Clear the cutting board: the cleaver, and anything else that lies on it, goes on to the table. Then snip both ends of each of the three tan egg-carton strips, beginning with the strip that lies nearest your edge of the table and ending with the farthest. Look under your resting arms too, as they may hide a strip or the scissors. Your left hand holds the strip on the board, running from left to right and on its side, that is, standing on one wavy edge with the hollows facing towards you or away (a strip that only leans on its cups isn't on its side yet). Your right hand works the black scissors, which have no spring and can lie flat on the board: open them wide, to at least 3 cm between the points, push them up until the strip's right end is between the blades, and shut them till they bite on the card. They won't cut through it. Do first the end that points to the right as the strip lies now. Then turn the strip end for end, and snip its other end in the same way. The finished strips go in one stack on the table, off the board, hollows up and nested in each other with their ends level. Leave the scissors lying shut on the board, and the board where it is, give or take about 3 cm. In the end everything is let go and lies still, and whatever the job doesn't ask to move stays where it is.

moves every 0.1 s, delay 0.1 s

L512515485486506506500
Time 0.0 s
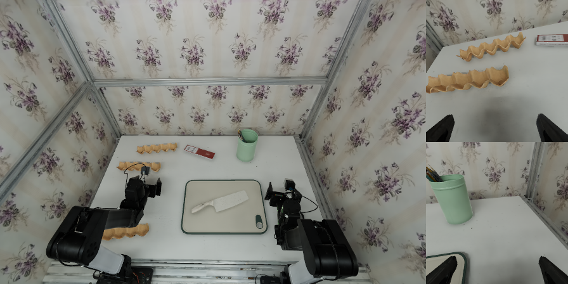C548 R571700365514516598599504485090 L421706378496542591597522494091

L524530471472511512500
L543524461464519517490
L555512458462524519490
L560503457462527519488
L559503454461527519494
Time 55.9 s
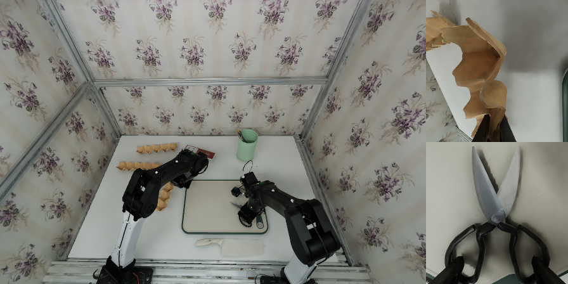C548 R537727340492600506571501571074 L451711377451587510585550482010

L534492500500466460491
R499500501 L538495504503467459491
L540491510508467458491
L541484516514467457491
R499501501 L539475518520466457491
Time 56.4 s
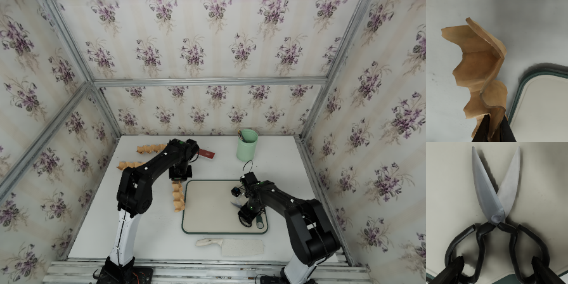C548 R537727340492600506571501571074 L457713378490599499597510522010

L539468523524466457491
R498501501 L537465527529466459491
R498501502 L535463531532465461491
R498501502 L532462532535464464491
R498500502 L531459534539464465491
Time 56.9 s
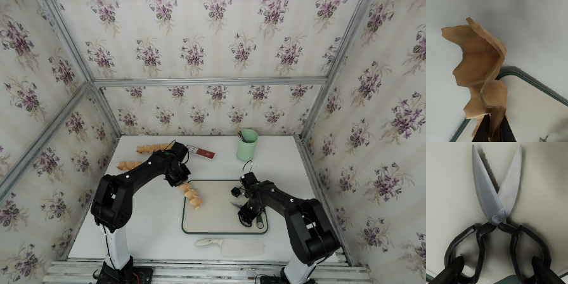C548 R537727339493600505571502571074 L461710378521594526575468558010

R498499503 L529457532542464467491
R498499504 L529455530544464468491
R498499504 L526457526545464471491
R498499504 L524458523545464473491
R498499503 L527468516538471478491
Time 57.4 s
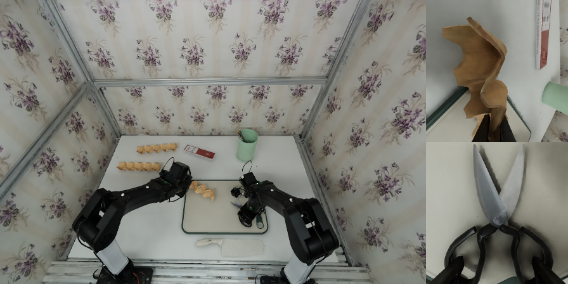C548 R536727340493600505570501571074 L467711377521571567539431561010

R499500502 L531476511531478483491
R499500502 L533489508520488488491
L533500502511495492491
L524498503507499493491
R500501501 L518493506507501493491
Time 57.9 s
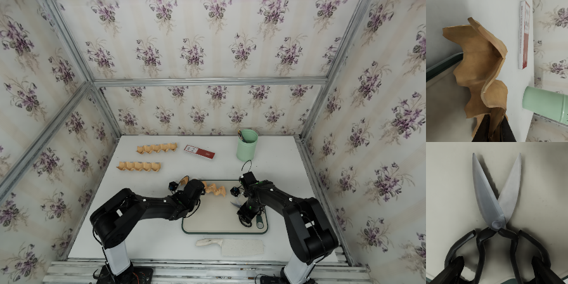C548 R536727341492600506571501571074 L477715374516556581526418551010

R500501500 L513492507506501494491
L511494506506501495491
R499501500 L509499504504501497491
L506503502503501499491
L505502501
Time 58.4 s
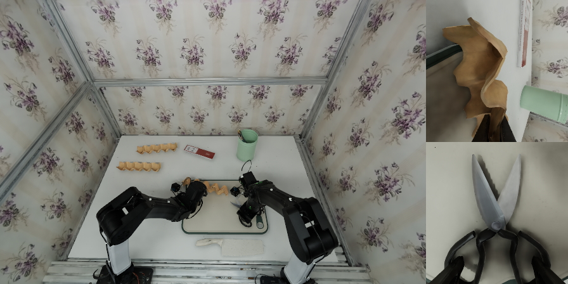C548 R536727341492600506570501571074 L479716376517553583522416549010

L504501500
L503501499
L503501499
hold
hold
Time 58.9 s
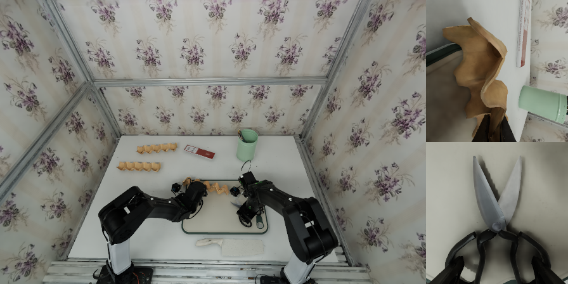C548 R535727341492600506570501571074 L479716376517552584522415548010

hold
R499501501
R498502502
R496502504
R496503504
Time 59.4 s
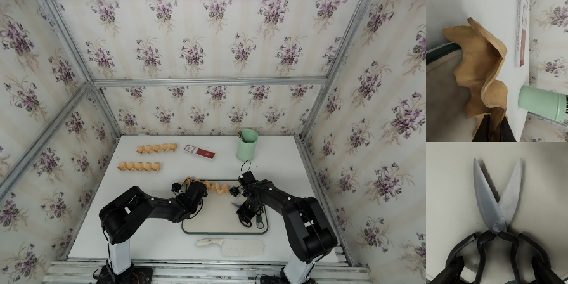C548 R535727341492600506570501571074 L479716376517551584522415547010

R495503505
R495502505 L500502499
R494502506 L500502499
R493501507 L500502499
R492500508 L500502499
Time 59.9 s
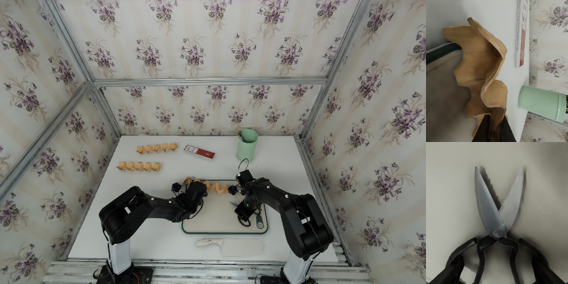C548 R533727343493600505570502571074 L480716376517551584522415547010

R491499509501500501500
R491499510
R490499511502500502500
R489501511
R489502511502500502500
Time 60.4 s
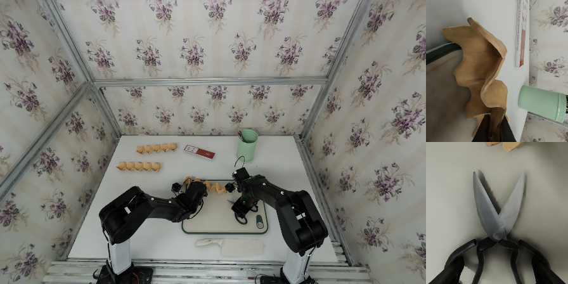C548 R529727346492600506570502571074 L479716376517551584522415547010

R492504509
R492504509
R492503508502500502500
R492503508
R492501508502500502500
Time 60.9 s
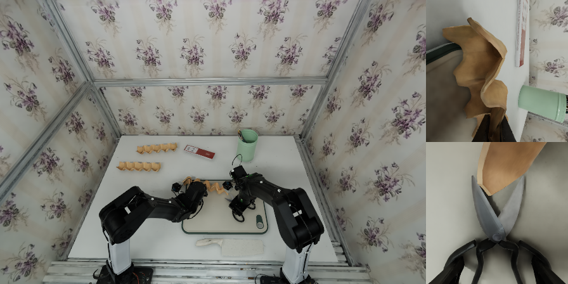C548 R527727349491599507570502571074 L479716376517551584522415547010

R491501509
R491503510502500502500
R493502507
R496502504
R497501503
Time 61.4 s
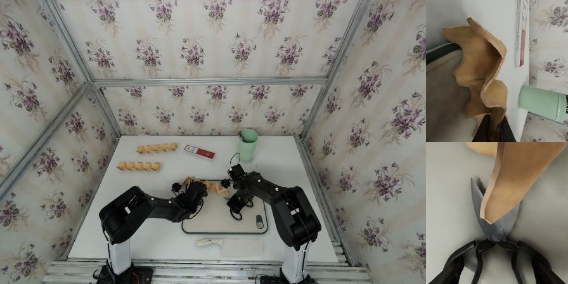C548 R525727351490599508570502571074 L479716376517551584522415547010

R497501503
R497501503
R500500500500500500500
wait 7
R500500500500500500486
R500499500500500500486
R501499500500500500488
hold
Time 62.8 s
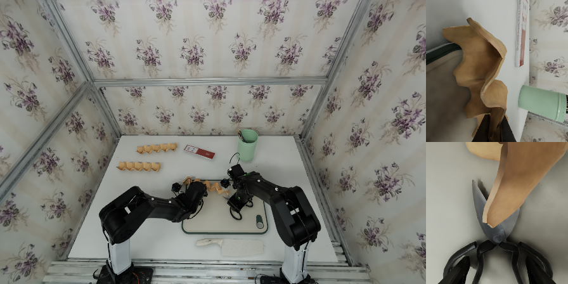C548 R524727351489599508570502571059 L479716376517551584523415547010

R501499500500500500477
R501499500500500500479
R501499500500500500489
hold
hold
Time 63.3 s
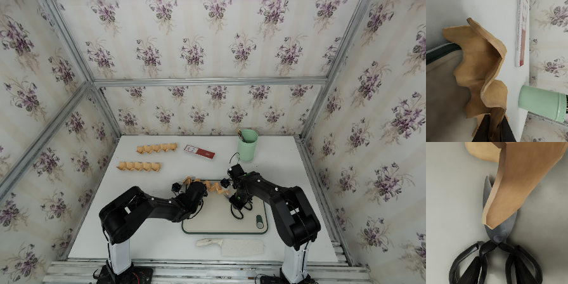C548 R524727352489599508570502571036 L479716376517551584523415547010

hold
R500499500500500500481
R500499500500500500481
R500499500500500500488
R500499500500500500489
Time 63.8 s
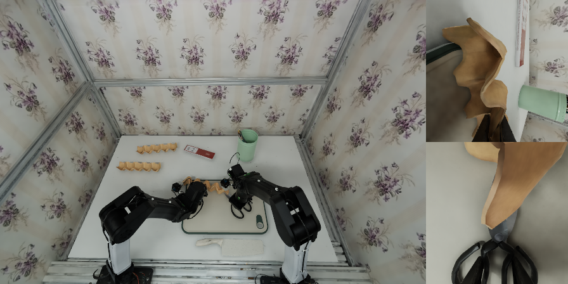C548 R524727352489599508570502571030 L480716376517551584523415547010

R500499499500500500489
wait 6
R501499500500500500514
R501499500500500500509
R500499500500500500524 L502499500500502500491
R500498500500500500516 L504499500500503500491
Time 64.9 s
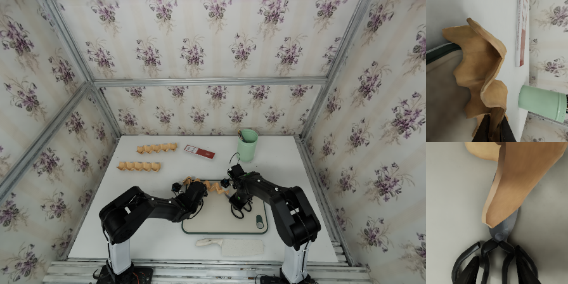C548 R524727351489599508570502571046 L480716376517551584523415547010

R500498500500500500510 L491497502499504501491
R500498501 L477496505498505502491
R503499498500499499500 L461492504496505505491
R506500495 L448488504495504509491
R509501492499499498500 L452473506495508518491
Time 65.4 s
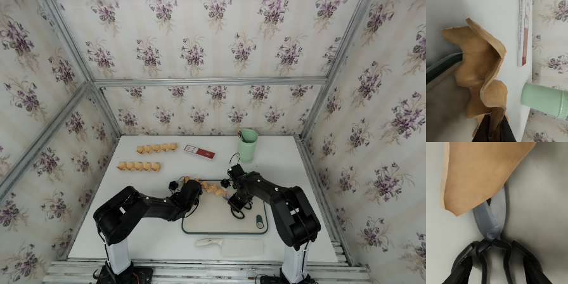C548 R524727351489599508570502571055 L472716377522556580528418549010

R511502489498499497500 L462460508495513526491
R515503486497499496500 L479443513500520534491
R518504483496499495500 L491429519505525537491
R521504480494499492509 L500423525511528535491
R522504479492499491509 L503421529515529532491
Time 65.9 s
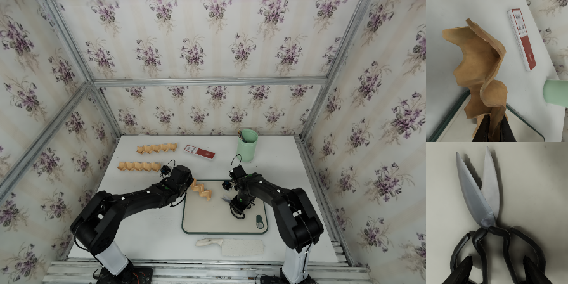C548 R527727347492600505570502571059 L466703381516569571571442540010

R521504480493499492512 L503432529516530531491
R520504482495499494507 L502441529516530530491
R520504482497499496509 L502454529515530531491
R521503481498499497506 L502465530514530531491
R521504480498499498509 L502472531513530532491
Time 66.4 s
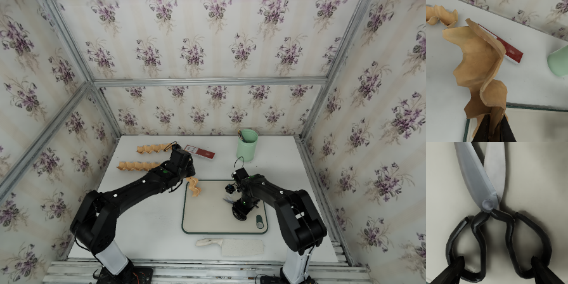C548 R533727342496600501570502572076 L469692387517571568598479498010

R520504482499498499506 L502472531513530531491
R515502486501498501507 L502468532514531530491
R511501489503499502500 L502466532515532529491
R507499493504500504500 L501466532515532528491
R503498496505500506500 L501467532515533528491
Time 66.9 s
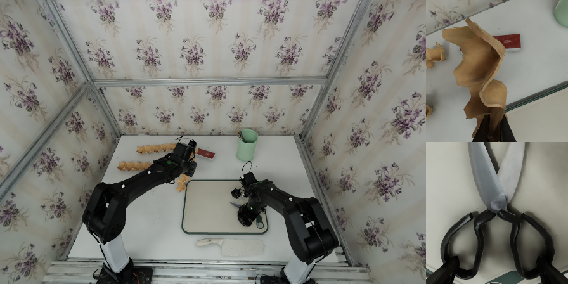C548 R538727337495600503570501572085 L470694392514577562586522453010

R499499500503501504495 L502467533515533527491
R496501502501501501495 L502467534515533527491
R492502506500500500491 L503471536516534526491
R491502509500500500494 L503475537516534525491
R492502508 L503487539517534525491
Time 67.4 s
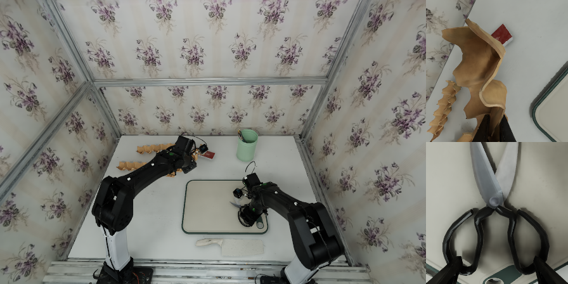C548 R538725339492599506570501571075 L471697398513580559540550423010

R495503504 L504495542518534524491
R498504501 L503508542519533523491
R498504500 L504515545521532521491
R498505500 L504515541521523513491
R499505500 L503518535519514506491
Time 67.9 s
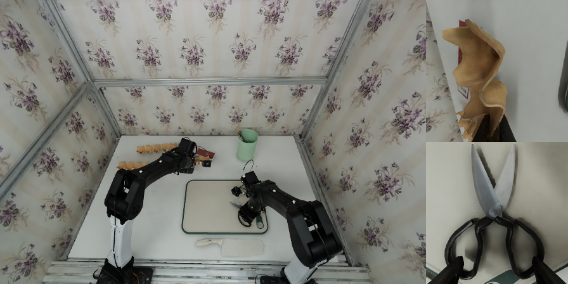C548 R537725340492599507570501571075 L470715403511582556482557420010

R499504500 L501512527514505499491
L501505524511498495491
L500498519509496494491
L499497515507495494491
L497496512505494495491
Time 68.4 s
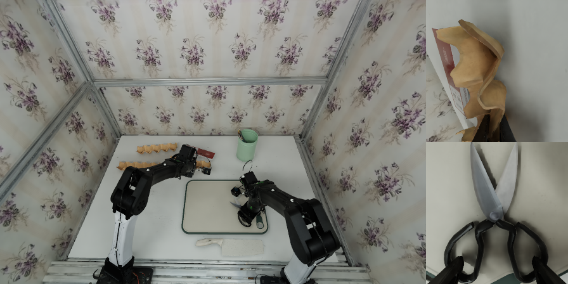C548 R536726340492600505571502571075 L470722406513579560473561425010

L497496511504494495491
L496496511504494495491
L497496511504494495491
L496496510503494495491
L497496508502495496491
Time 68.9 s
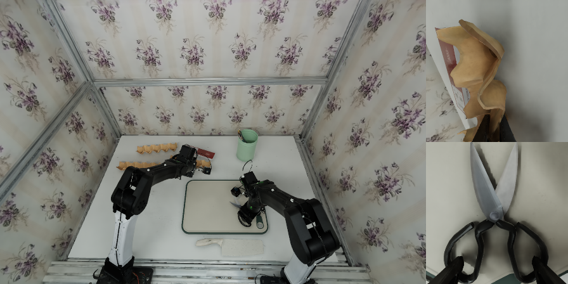C548 R536726340492600505571502571075 L470723407513577562475563426010

L497496505502496496491
L498496504501497496491
L498496503501498497491
L499497502
L500498500
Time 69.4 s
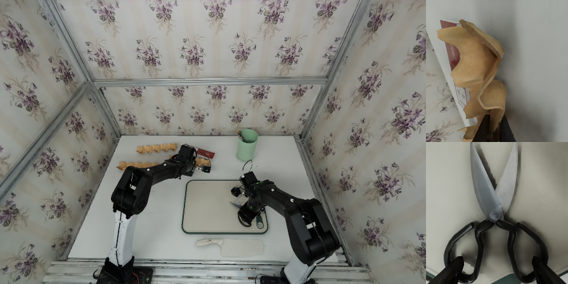C548 R536726340492600505571502571075 L469722409513576564479565427010

L501498499
L501499499
L501499499
L501499499
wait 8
L501499499499500499515
L501498500499500500515
L501497500499500500529
L501492506503500502517
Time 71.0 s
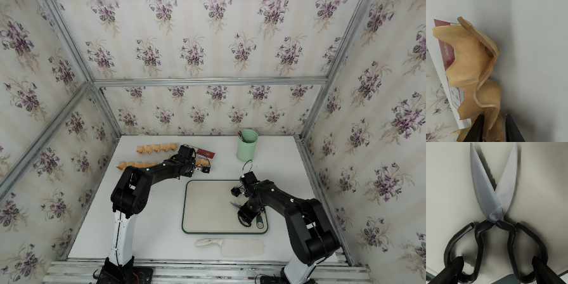C548 R536726340492600505571501571075 L469724407515579559480561423030

L500487504504499502509
L498483502504499503500
L497468496504500503500
L497451492505501503500
L487437495509501502500
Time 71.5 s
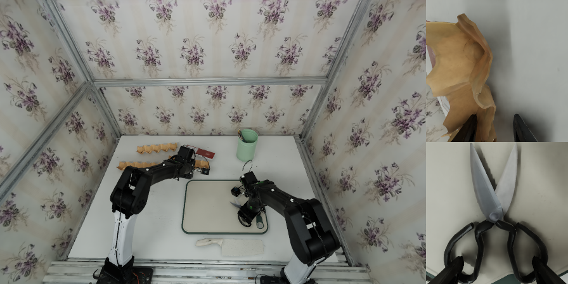C548 R536726340492600505571501571075 L468724403514583555480556420039

L478427502514502500500
L456437504516500500505
L438450504516499501505
L428464500515498502505
L428469500516499503500
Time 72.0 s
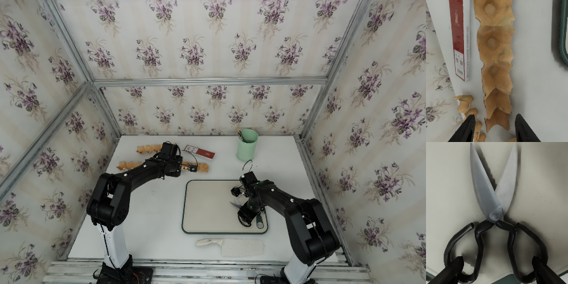C548 R536726340492600505571501571075 L448711397514580559486560421044

L430470501517499503505
L431469503518500504500
L430473504518500505500
L428477504518499506500
L438484508516499507500
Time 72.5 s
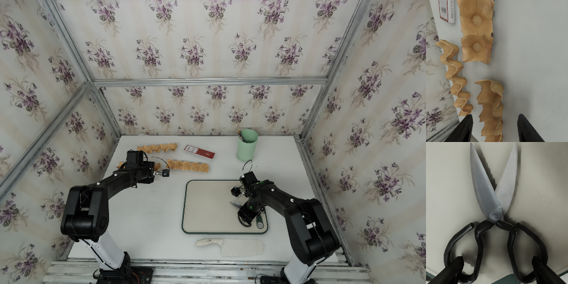C548 R536726340492600505571501571075 L416712391510577563495564423049

L448488513515498507500
L471492521512500508500
L487501526508501507500
L496501523506501507500
L497492521507501507500
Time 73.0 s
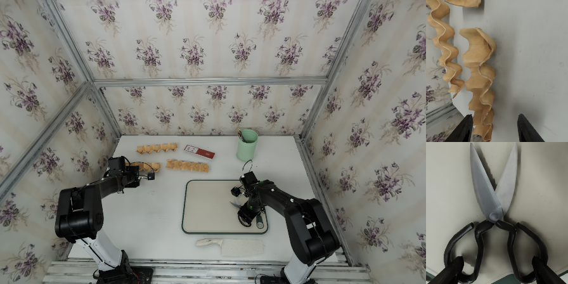C548 R536726340492600505571501571075 L403720390507576564499564423049

L496478522510501508500
L495476522511501508500
L496477521510501508500
L496477521510501508500
L496479518508501507500
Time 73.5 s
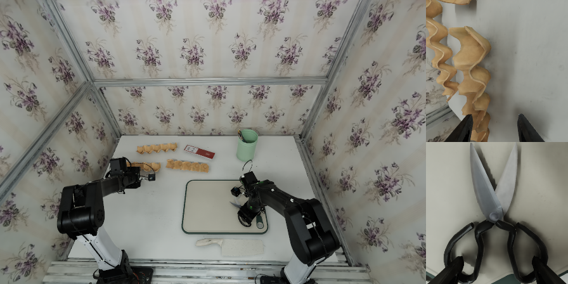C548 R536726340492600505571501571075 L403718392506574567497567426049

L496485513506500505500
L496492506503500503500
L498497501
hold
hold
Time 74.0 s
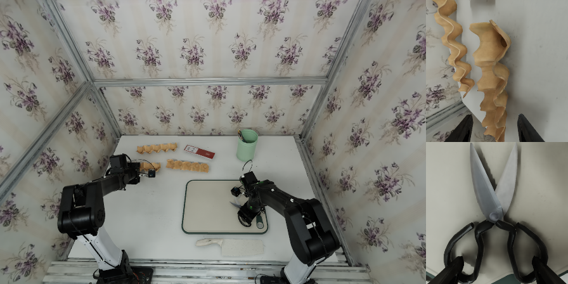C548 R536726340492600505571501571075 L402715395503571571494571429049

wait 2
L501501507502500500500
L501504514503500500500
L502511521
L503521523
L503530516498500499491
L503531508496500499491
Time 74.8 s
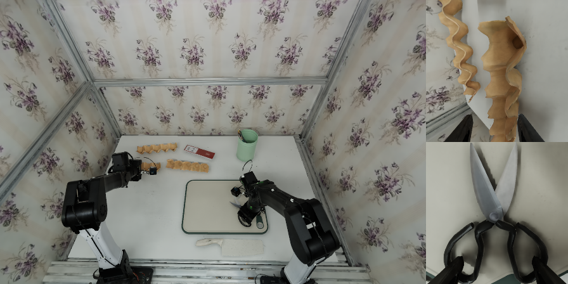C548 R536726340492600505571501571075 L403717402503569573492573432046

L502522504497499499494
L501513502
L501508501
L500508501
L500508500
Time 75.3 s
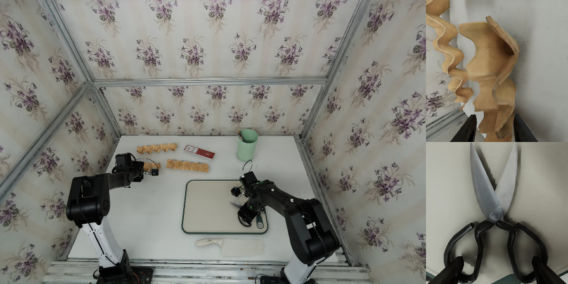C548 R536726340492600505571501571075 L403721403503570572492572431040

L500509500
L500508500
L501506499
L501503500
hold
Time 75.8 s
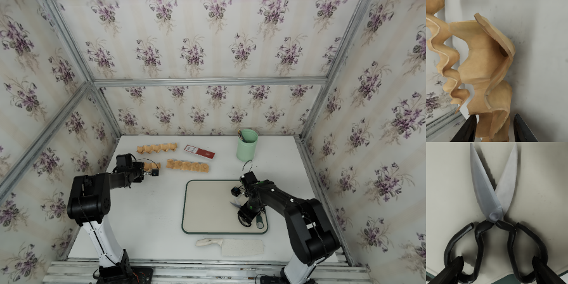C548 R536726340492600505571501571075 L403723403503571571493571430040

hold
hold
hold
L500500500500500500488
L500500500500500500488
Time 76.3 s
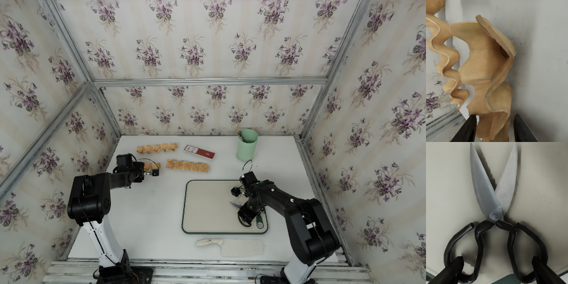C548 R536726340492600505571501571075 L403723403503571571493571430035

L500500500500500500484
L500500500500500500490
L500500500500500500489
L500500500500500500494
L500500500500500500492
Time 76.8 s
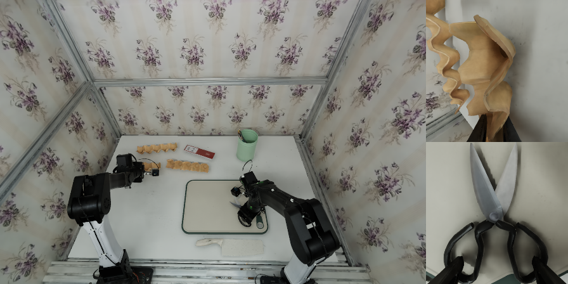C548 R536726340492600505571501571075 L403723403503571571493571430014

L500501500500500500495
L500501500500500500489
L500500500500500500490
L500500500500500500491
L500500500500500500491
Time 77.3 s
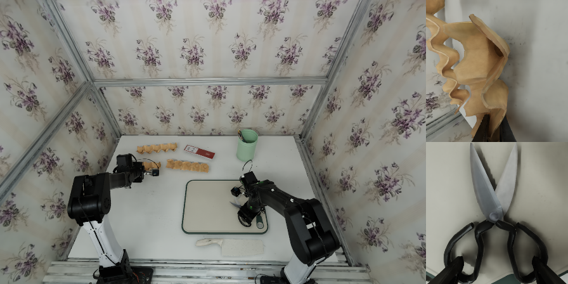C548 R536726340492600505571501571075 L403723403503571570494570429010

L500500500500500500491
hold
L498494497498499499491
L497487493495497499491
L496475487496488499491
L495464481498479500491
L507466461501466500491
L517480441501455499491
L525500427497449499491
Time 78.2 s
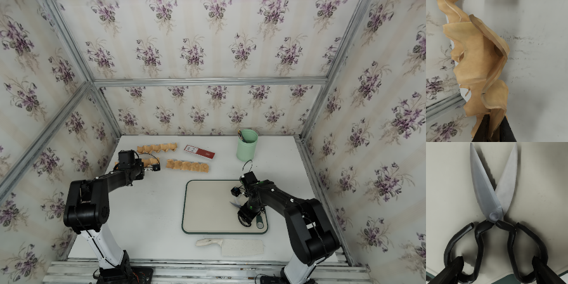C548 R536726340492600505571501571075 L408713396487571570511571430010

L523507427495446500491
L518504432496444501491
L514500433497443503491
L516493441499444504491
L518494444498445505491
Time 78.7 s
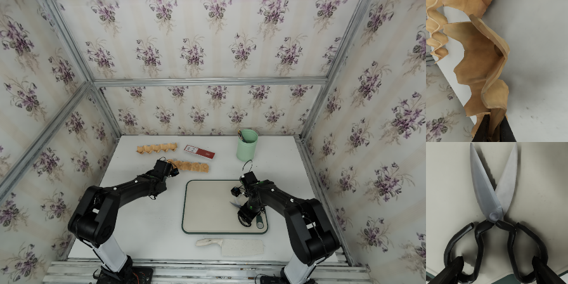C548 R536726340492600505571501571075 L429714378456575549549566443010

L523498453496448505491
L527497462495450505491
L521505478497463504491
L513514487499475503491
L496519484496487505491
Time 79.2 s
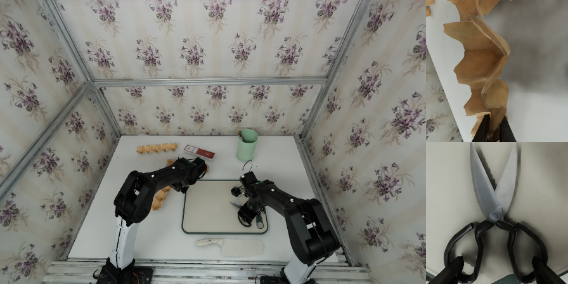C548 R536726340492600505571501571075 L448717375442577526573563474010

L489519488494494507491
L488510489494498506491
L489504490495499505491
L490503491496499505491
L490503491496499505491
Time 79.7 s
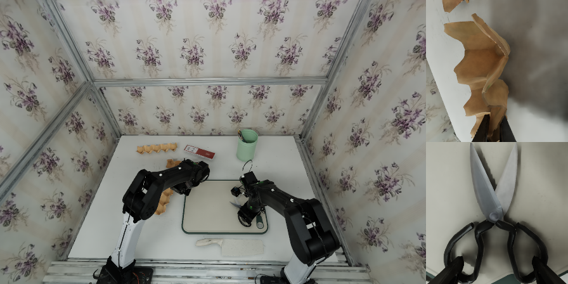C548 R536726340492600505571501571075 L448721374440577522573564477010

L490503491496499505491
L490503491496499505491
L490503492496499504491
L491502493496500504491
L493501495497500503491
L495499497
L497498499
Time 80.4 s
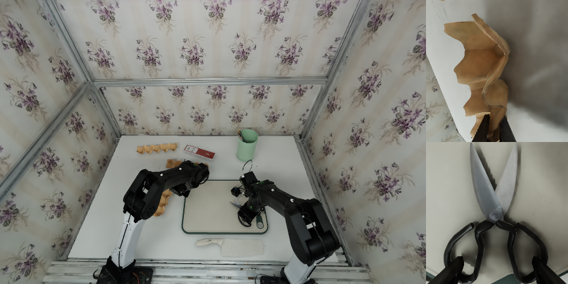C548 R536726340492600505571501571075 L446723373437575519571566475010

L497498499
L497499499
hold
hold
hold
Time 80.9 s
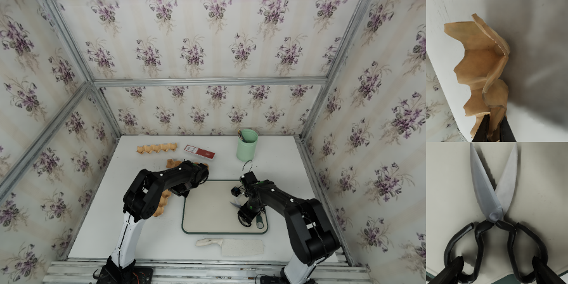C548 R536726340492600505571501571075 L445723372436575519571566475010

hold
L500498500500501500514
L499498500500501500514
L498497500499500500529
L499495500500500500518
L500491497499499500510
L502487494499499501500
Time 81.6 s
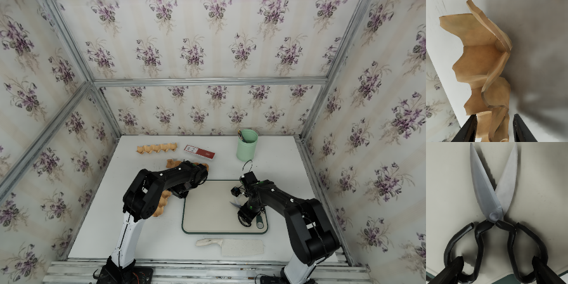C548 R536726340492600505571501571075 L444723371435574517569567473039

L512476493499500499500
L523465494499500496500
L525460499498502484500
L523461498496504474500
L510467492493505462500
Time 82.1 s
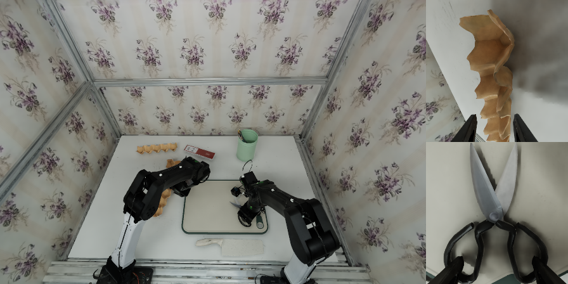C548 R536726340492600505571501571075 L448715369440579514573561468040

L501470491491505452500
L494479488489505448506
L496485488489506446506
L498490485489507446505
L500489482490508445500
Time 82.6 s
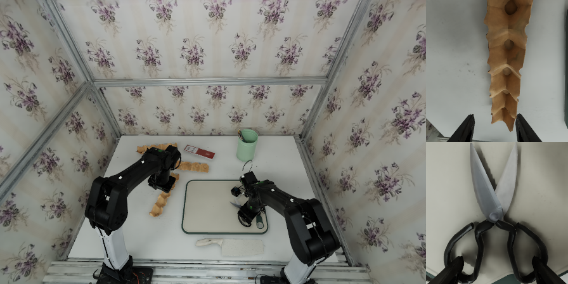C548 R536726340492600505571501571075 L436707362489599495594508467046

L500487484492508445500
L499484485494507445500
L496487487496505447505
L493492488496503448505
L497505493496501458500
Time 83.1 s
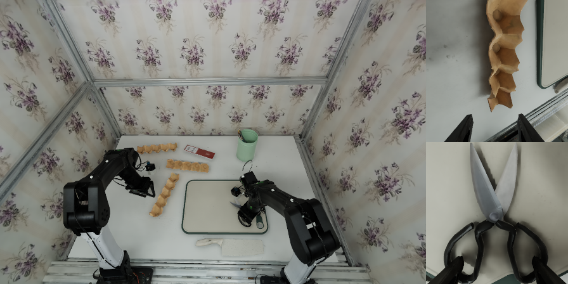C548 R536726340492600505571501571075 L424706356546587482583450474051

L501512498498500467500
L513511499501500479500
L521510498502501488500
L519504501503500492500
L514500507505500495500
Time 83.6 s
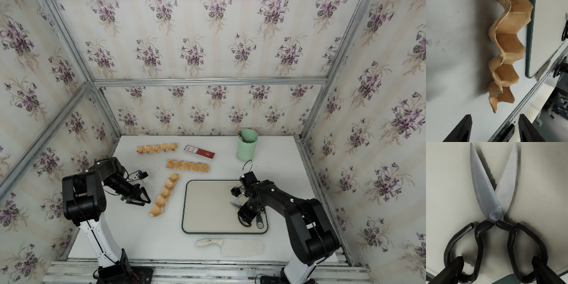C548 R536726340492600505571501571075 L423714351565572475569430481051

L510496511506499495500
L508496510506499496500
L508495509505499495500
L508495509505499495500
L507495508504499496500
